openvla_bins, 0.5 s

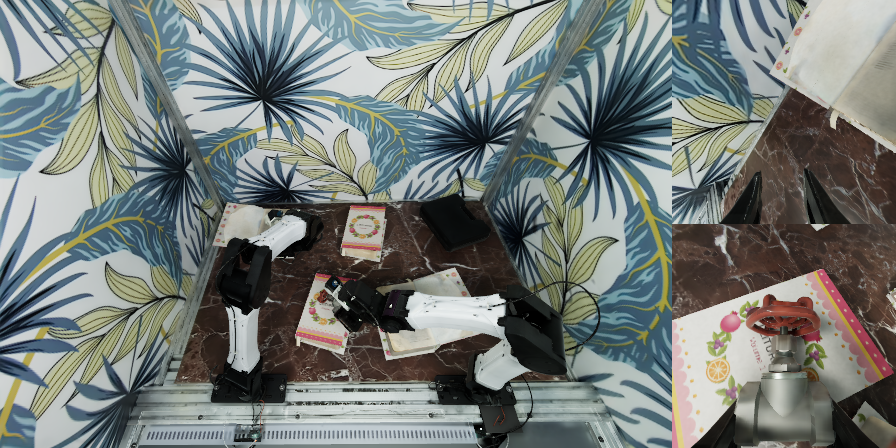R 23 244 811, -43 18 88, 61 -66 43, 58. L -243 82 895, -83 17 52, 54 4 84, 31. Camera 879, -3 -64 -77

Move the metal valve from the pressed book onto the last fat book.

165 96 127 127 145 143 48 128 128 128 128 128 128 87
